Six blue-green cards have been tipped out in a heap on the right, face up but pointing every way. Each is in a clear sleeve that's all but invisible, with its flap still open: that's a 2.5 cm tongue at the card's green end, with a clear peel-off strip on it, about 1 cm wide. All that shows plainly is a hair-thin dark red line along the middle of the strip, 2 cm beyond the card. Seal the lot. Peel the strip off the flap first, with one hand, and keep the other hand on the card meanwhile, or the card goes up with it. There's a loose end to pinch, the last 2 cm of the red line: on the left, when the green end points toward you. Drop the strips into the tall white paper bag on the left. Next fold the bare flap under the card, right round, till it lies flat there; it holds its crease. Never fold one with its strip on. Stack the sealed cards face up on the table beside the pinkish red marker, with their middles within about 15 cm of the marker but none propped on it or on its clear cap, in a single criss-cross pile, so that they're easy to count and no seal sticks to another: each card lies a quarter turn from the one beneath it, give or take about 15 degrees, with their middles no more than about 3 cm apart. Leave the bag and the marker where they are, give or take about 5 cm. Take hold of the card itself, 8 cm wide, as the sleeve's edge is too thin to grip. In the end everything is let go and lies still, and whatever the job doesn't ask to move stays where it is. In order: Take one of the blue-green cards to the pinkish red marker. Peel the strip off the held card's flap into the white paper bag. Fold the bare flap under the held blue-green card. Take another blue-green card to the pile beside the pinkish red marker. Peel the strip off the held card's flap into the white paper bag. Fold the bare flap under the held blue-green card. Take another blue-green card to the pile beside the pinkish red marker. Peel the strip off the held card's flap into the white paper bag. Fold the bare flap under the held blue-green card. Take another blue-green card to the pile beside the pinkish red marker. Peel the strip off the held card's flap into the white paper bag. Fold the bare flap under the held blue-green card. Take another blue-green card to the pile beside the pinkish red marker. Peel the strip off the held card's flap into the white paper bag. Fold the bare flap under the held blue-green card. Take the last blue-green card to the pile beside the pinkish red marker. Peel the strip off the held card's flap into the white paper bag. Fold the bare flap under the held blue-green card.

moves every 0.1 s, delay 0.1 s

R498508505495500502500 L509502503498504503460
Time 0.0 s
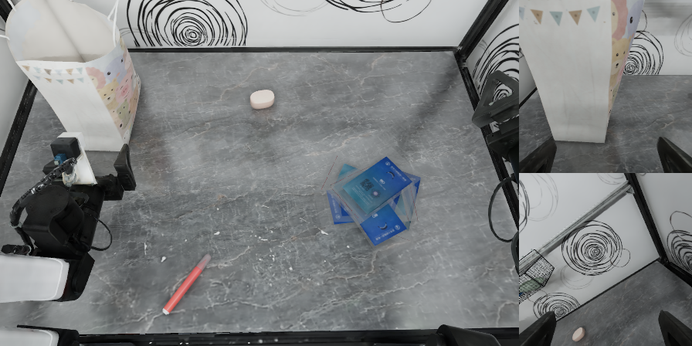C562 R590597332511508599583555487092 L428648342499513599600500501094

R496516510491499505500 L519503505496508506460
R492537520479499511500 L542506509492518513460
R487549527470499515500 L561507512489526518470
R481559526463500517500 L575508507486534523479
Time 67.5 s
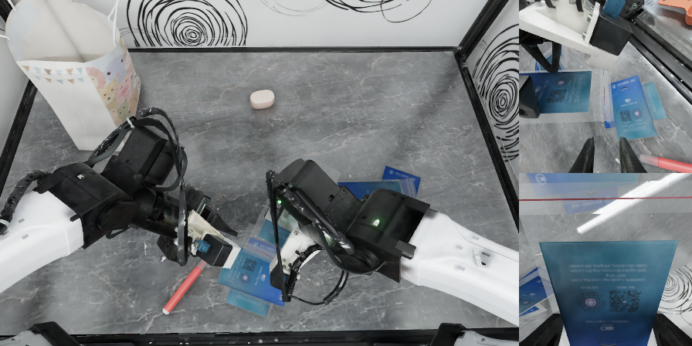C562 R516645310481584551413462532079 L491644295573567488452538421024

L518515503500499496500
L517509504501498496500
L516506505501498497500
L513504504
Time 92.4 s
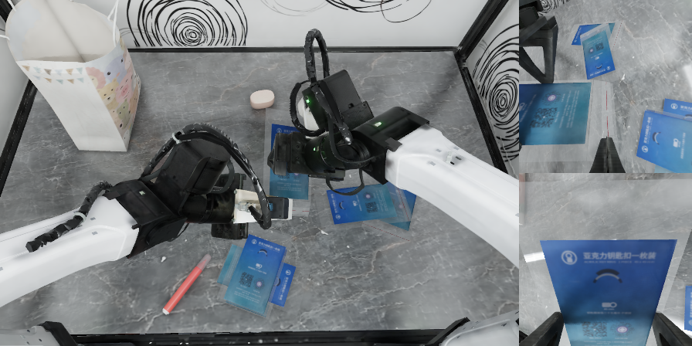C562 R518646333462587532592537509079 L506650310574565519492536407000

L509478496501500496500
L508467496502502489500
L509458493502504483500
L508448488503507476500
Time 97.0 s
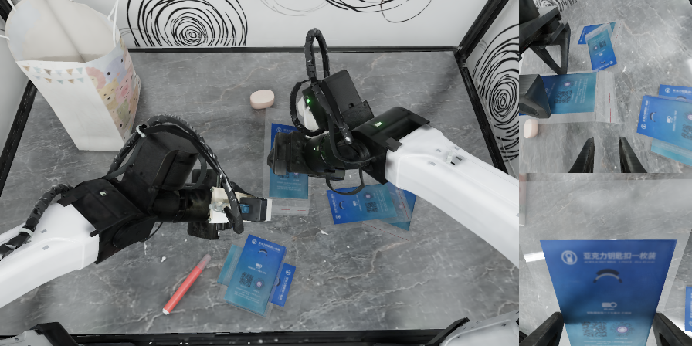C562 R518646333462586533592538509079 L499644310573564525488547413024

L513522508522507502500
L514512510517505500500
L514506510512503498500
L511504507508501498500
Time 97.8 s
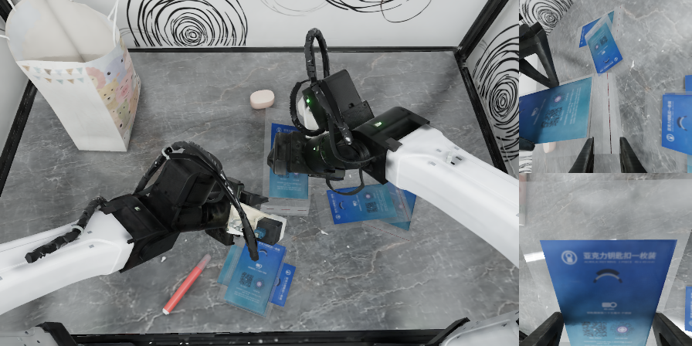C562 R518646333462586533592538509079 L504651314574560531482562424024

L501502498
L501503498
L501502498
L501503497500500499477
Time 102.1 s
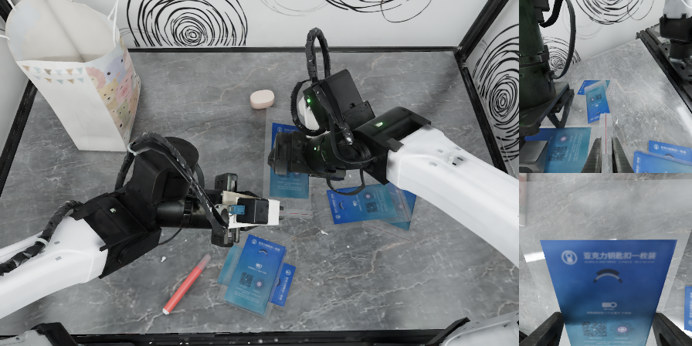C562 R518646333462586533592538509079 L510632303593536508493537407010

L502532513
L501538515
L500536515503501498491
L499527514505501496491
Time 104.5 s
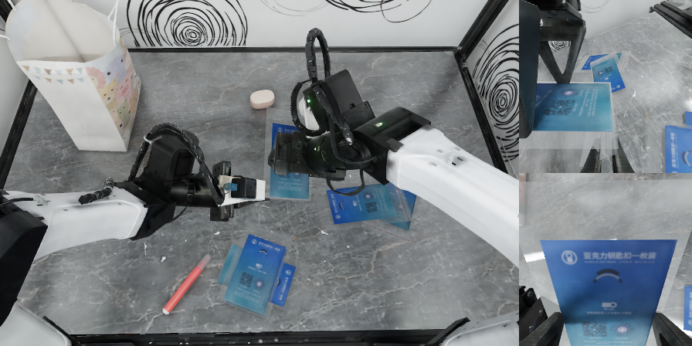C562 R518646333462586533592537509079 L506654320593537509495535407010

L504490501503502499491
L504490501503502499491
L504491500503502499491
L503492500503501498491
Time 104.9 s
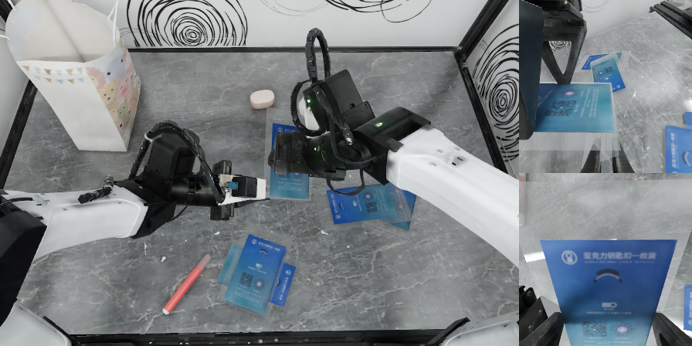C562 R518646333462586533592537509079 L506654320593537509495535406010

L503493500502501498491
L502495500
L502496500
L501496500
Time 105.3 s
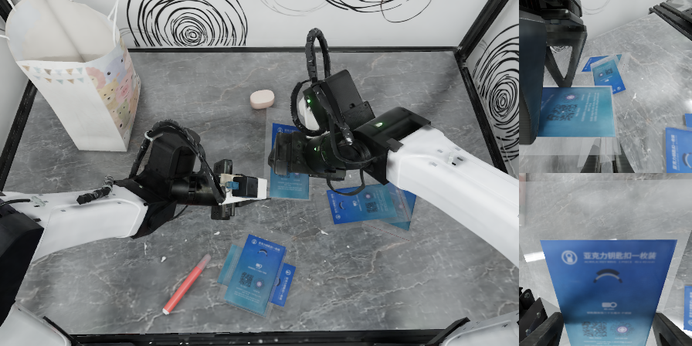C562 R518646333462586533592537509079 L507653320593536509495536407010

L501496500
L501497500
hold
hold
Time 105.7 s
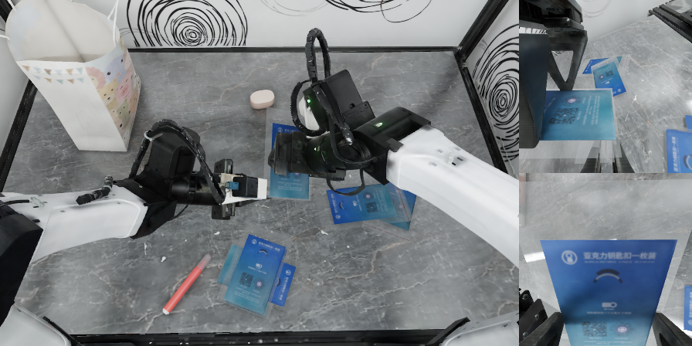C562 R518646333462586533592537509079 L507652320593535508494537407010

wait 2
L496499501500498500491
L492499501500496500491
L480495499500489500491
L470492498500483500491
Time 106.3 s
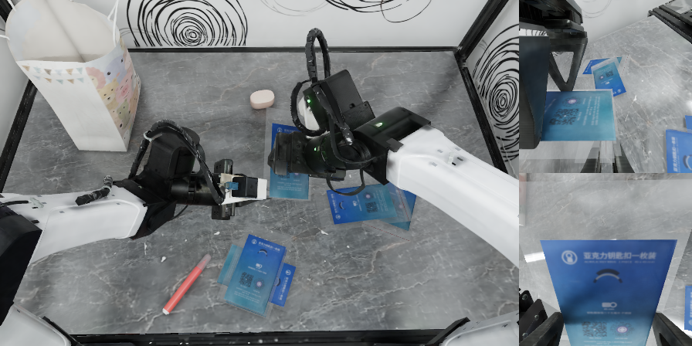C562 R517646333460586532592539509079 L506651319593535510496537407010

L460484504499475500491
R503501501 L455478515498468500491
R502501501 L452475534494464501491
L449480548488462502491
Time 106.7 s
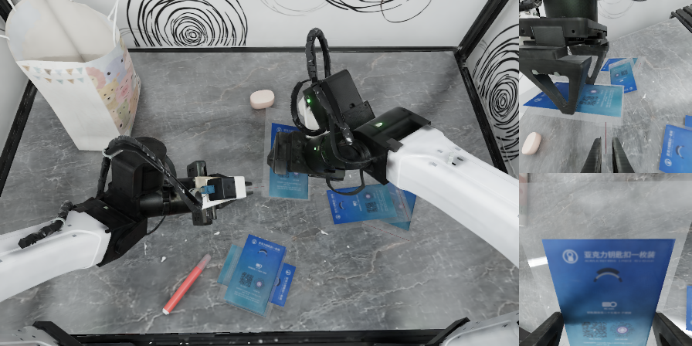C562 R518646333462586533592538508079 L495638320590529533519542411010

R496504494500495498490 L444486558481462502491
R491508489499490495490 L442484562479463501491
R482518474498480490490 L438479555480464500491
R475527461497471485490 L435477547480465499491
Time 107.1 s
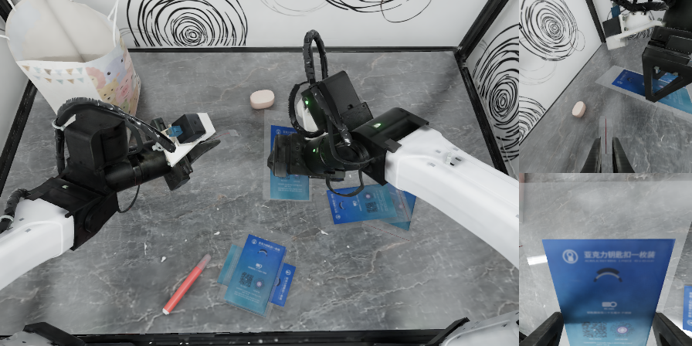C562 R516648331464588530593534514079 L479625340574531559550532420010

R472530450496463481490 L431477537480466498491
R474531446497459479490 L427477531480466497491
R479530443497455477490 L424477521481466495491
R482527442497453478490 L423477514481465494491
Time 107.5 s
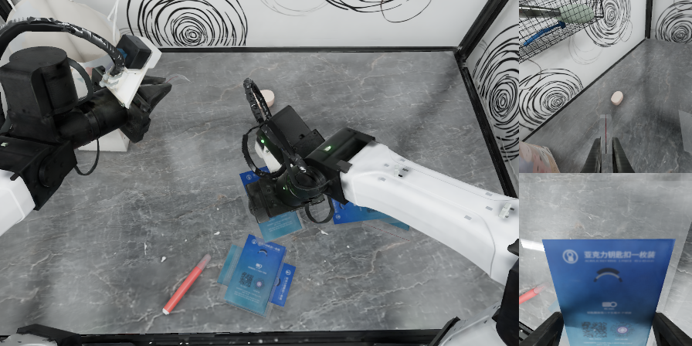C562 R507660314475596511585516550079 L459610353554534577575521437010

R487524442497451478490 L422476504482465493491
R492523442497451478490 L421475497483465493491
R498521452497458482490 L424478493484466492491
R501519462497466485490 L428482491484467492491
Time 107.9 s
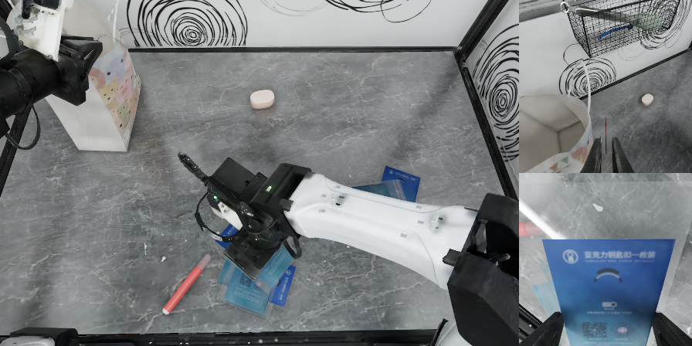C562 R501669296494600500553504585079 L436593355530537588593510464010

R503516479498479490490 L444496505485473494491
R503514490498488494490 L456508520485477495491
R502512495499494497490 L469527540485482496491
R501510496499497499490 L475538552485485498491
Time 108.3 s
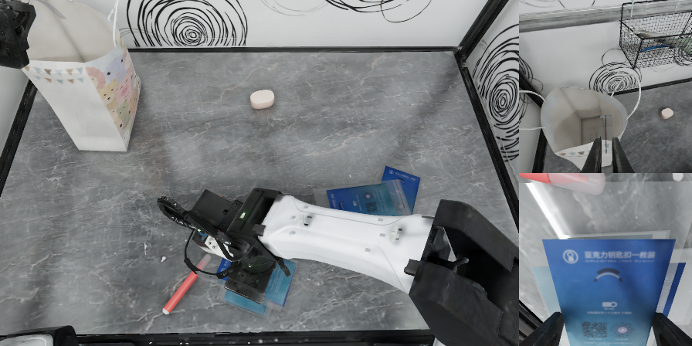C562 R502674292502600498538501593079 L423584360514539591599503483010

R501509496 L480540553487486499491
R501507496 L482533552491487500491
R500505496 L486525540493489501491
R500504496 L488520531495491501491
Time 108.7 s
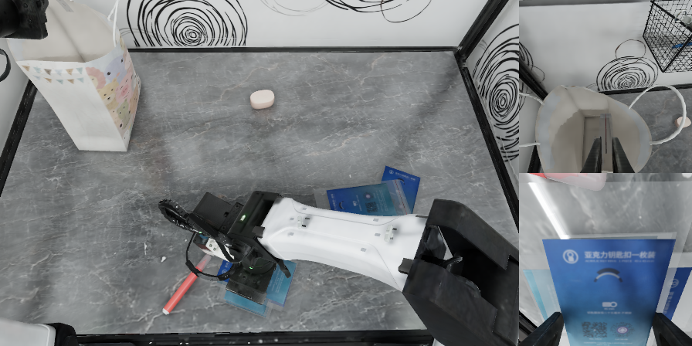C562 R502675292501600498537501593079 L420593376507547588600500492010

R501504496 L489515518496493501491
R501503495 L490514509497494501491
R502503495 L492513505497495501491
R501503495 L492514505497495501491
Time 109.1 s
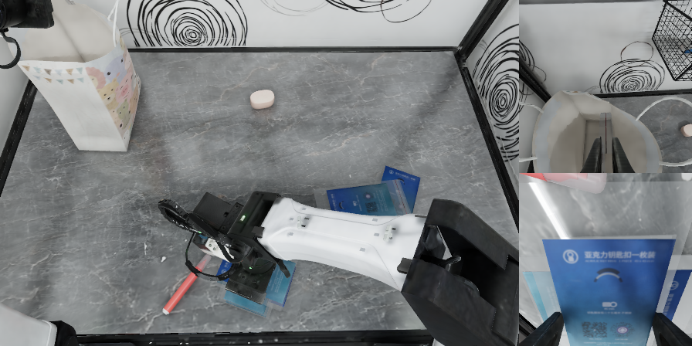C562 R502676292501600498537501593079 L419593379505548588600500494010

R501502496498499499514 L492514505497495501491
R500501497499499499514 L492514505496496501491
R501500498499500500511 L494514505496496501491
R500499498 L496513504497498501491
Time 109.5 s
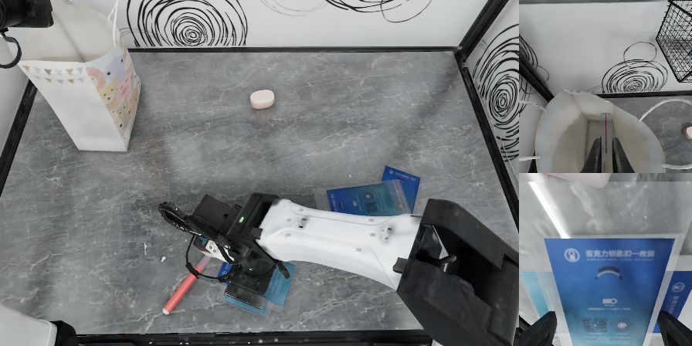C562 R502676291502600498536501593091 L418595380502549587600501497010

L497507502
L499502499
L500501499499500500515
L500501499499500500515
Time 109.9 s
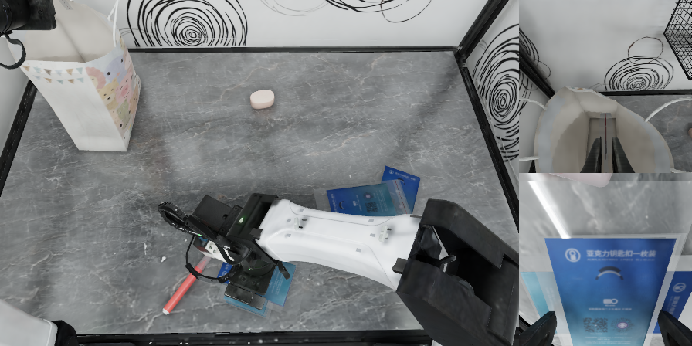C562 R502676291502600498536501593091 L417597381501550587600501498011

L500501499499500500513
hold
hold
hold
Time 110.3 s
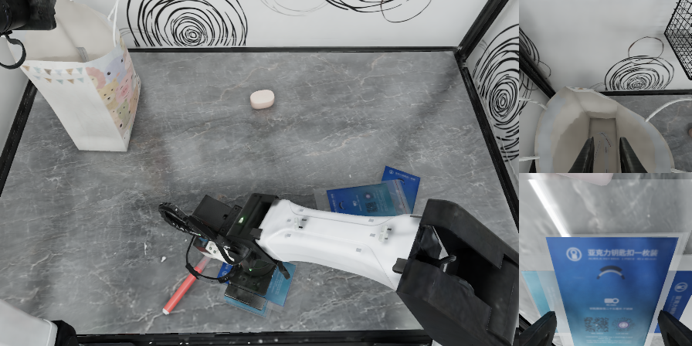C562 R502676291502600497536502593091 L417597381501550587600501498024

hold
hold
hold
hold
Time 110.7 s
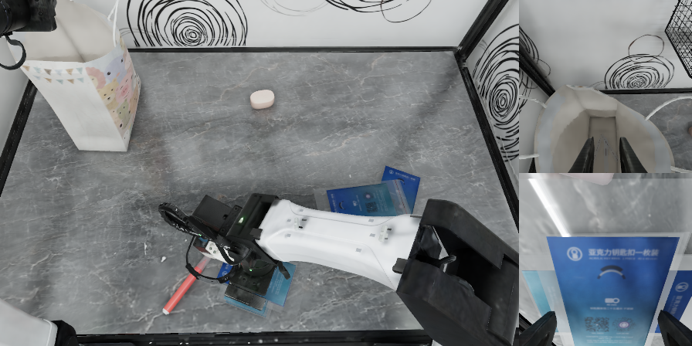C562 R502676291502600497536502593091 L417597380501551586600501498024

L500498501
hold
hold
hold
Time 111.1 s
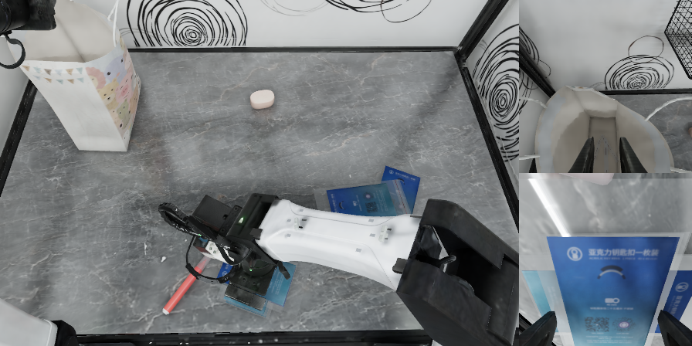C562 R502676291502600497536502593091 L417597380501550586600501498024

hold
R501494500 L501498491501501500500
R502489500 L502495483501502500500
R504479502500499500500 L505490461502505500500
R505469505 L508481442503507500500
R514468521501495502500 L515477429505511501500
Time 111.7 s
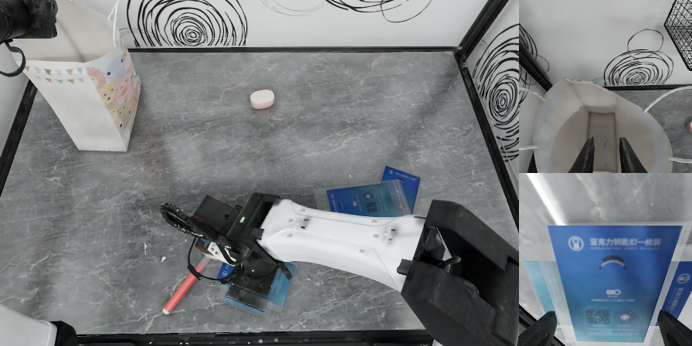C562 R504674290505600496536502593091 L418598373503553585600501496024

R522471536502492503500 L518477427506513501500
R539481553502487502500 L532498442503518504500
R548489561502483501500 L544518459499523506500
R556493560502478501500 L558537477496528509500
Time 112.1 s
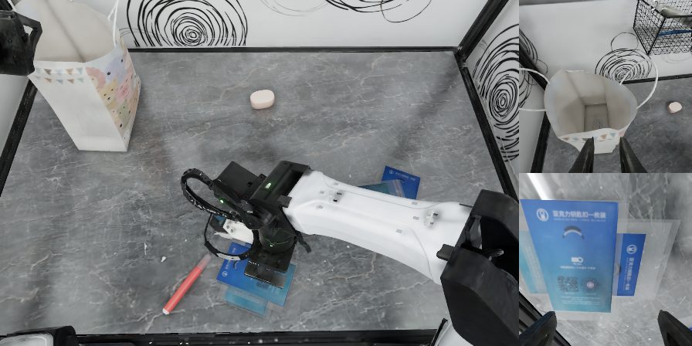C562 R514668303502600496532503595091 L425591353512546588599504484024

R560495556503475501500 L569545487495532512500
R566495549503473501500 L571543486497534513500
R570496544503472500500 L570536485501534513500
R571498537503472500500 L567536481503534513500
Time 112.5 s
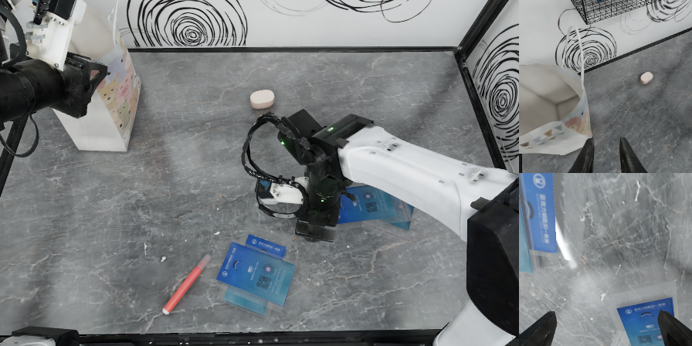C562 R535667319501600496516504599091 L447605348534555576587513452024

R570500532503473499500 L566538478503534513500
R555505522503476499500 L564538472504534512500
R540509517504479499500 L561538469505534511500
R521510511503484500500 L558538463505535510500
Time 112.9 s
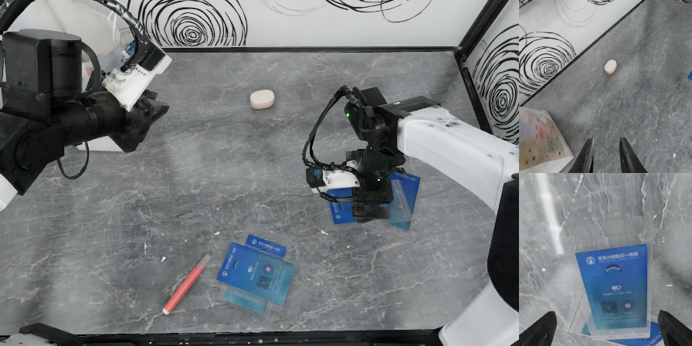C562 R555669326501600496500504600091 L468618339550561561563523426024

R509509508503489500500 L556537459506535510500
R504505508503493500500 L553536454507536509500
R503504506502496500500 L551537450507536508500
R503503504 L545536449506535507500
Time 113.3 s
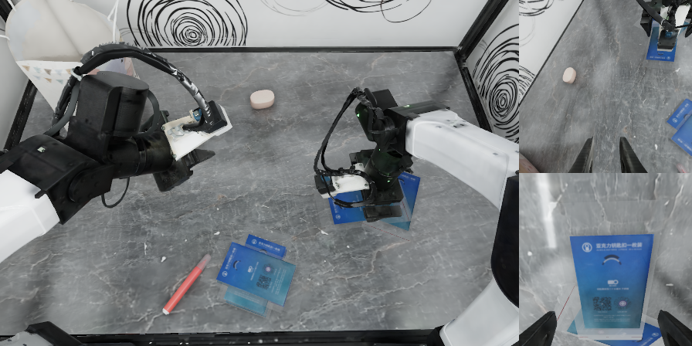C562 R556670327501600498491502600091 L485630325562566543530531410024

R504503504 L540535448506534506500
R504503503 L529527458506527504500
R503503503 L521521466505522503500
R502503502 L511511481504513501500
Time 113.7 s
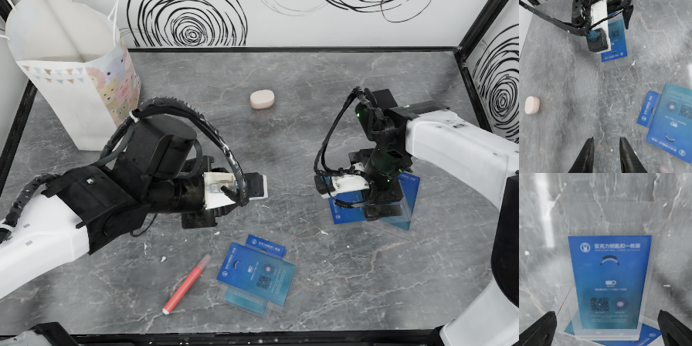C562 R556670328500600499489501599091 L495639311567569527501536407024

R503502501 L506506490502508499500
R503502500 L502505493500505499500
R502502500 L501506493499504499500
R501502500 L500506493499503499500
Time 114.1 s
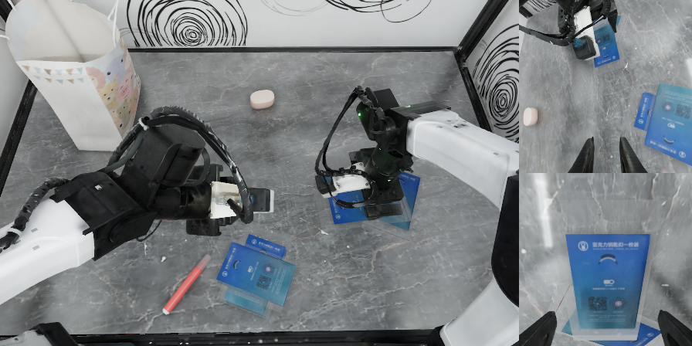C562 R557670328500600499489501599091 L496639311568568526496538408024

L500505493499503499500
L500504494499503499500
L501501496
L501499498
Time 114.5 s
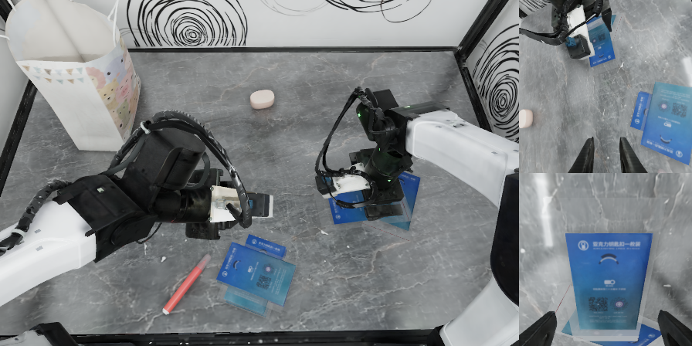C562 R557671328501600499489501599091 L497641309569568523494537407024

hold
hold
hold
hold
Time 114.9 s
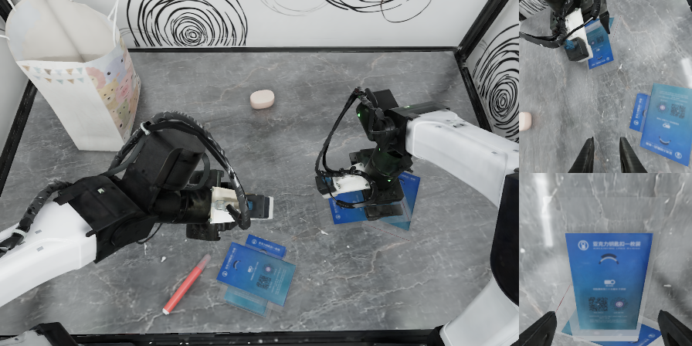C562 R557671328501600499489501599091 L497641309570568523494537407024

hold
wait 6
R500505500500500498500
R500511501500501497500
R501517502500501497500
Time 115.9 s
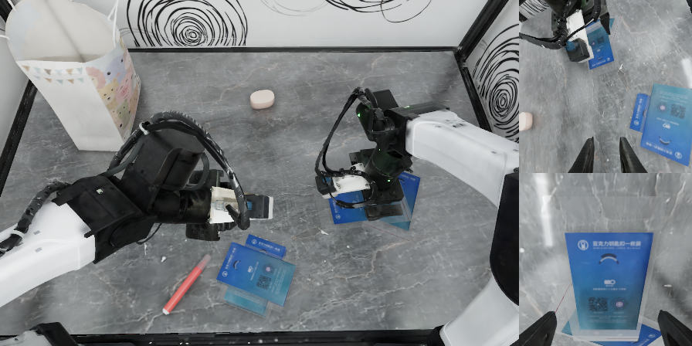C562 R557672328502600499489502599091 L497641309570568523494538408024

R501521501500501497500
R500516500
R499510500
R498504501
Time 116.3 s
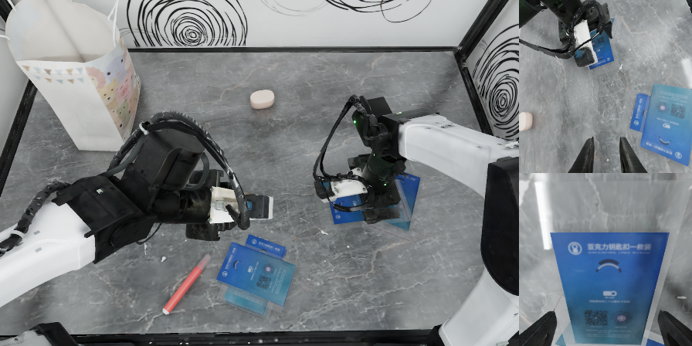C562 R558677329504600498489503599091 L497641309570568523494538408024

R498503500
R498505498
R498507497
R498508497
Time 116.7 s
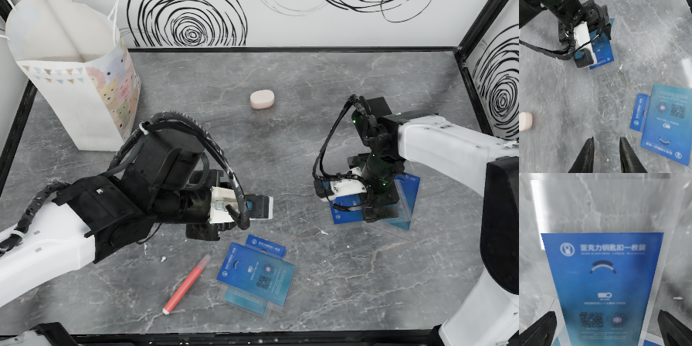C562 R558678329504600499489501599091 L497641309570568523494538408024

R498507497
R498505498
R498504498
R498503497
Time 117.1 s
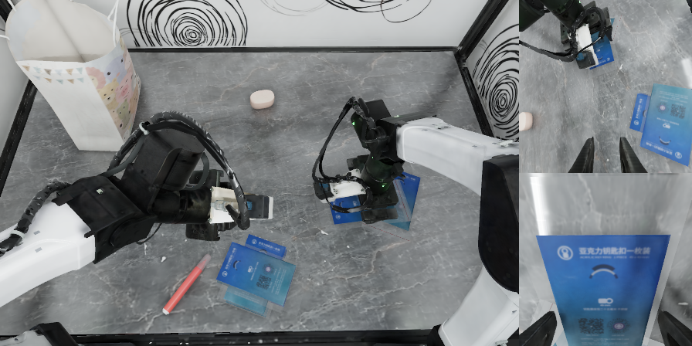C562 R558679329504600499490501599091 L497641309570568523494538408024

R498503497
R498502497
R499502497
R499501498
